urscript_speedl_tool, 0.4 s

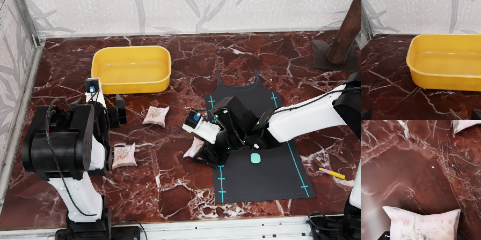R 58 858 555, -59 77 25, 39 0 92, 62. L -220 782 667, -13 23 96, 99 1 13, 93. Camera 883, 0 79 61, 100 0 0

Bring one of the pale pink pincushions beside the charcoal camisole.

speedl(in_tool([-0.020, 0.000, 0.020, 0.01, -0.02, 0.00]), a=5) # right
rq_move(140) # right
speedl(in_tool([0.000, 0.000, 0.000, 0.00, 0.00, 0.00]), a=5) # left
rq_move(0) # left
